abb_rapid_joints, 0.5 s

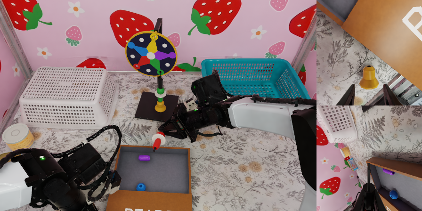R joints 27 104 65 -13 -40 65, 343 -13 121, 14 79 -60, -34 -53 -78, 14. L joints -45 62 36 -58 0 9, 114 186 68, 6 -8 -99, -81 -59 0, 43. Camera -119 0 714, 69 1 -73, 1 -100 0
T_ROB_R: MoveAbsJ [26.7,103.9,65.4,-13.1,-39.9,64.6], vmax, fine, tool0;
T_ROB_R: g_MoveTo 14.3;
T_ROB_L: MoveAbsJ [-44.9,62.2,36.3,-58.4,0.3,8.7], vmax, fine, tool0;
T_ROB_L: g_MoveTo 43.4;

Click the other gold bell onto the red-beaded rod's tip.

T_ROB_R: g_MoveTo 0.0;
T_ROB_L: MoveAbsJ [-44.7,64.1,31.7,-51.8,0.5,8.9], vmax, fine, tool0;
T_ROB_L: g_MoveTo 44.4;
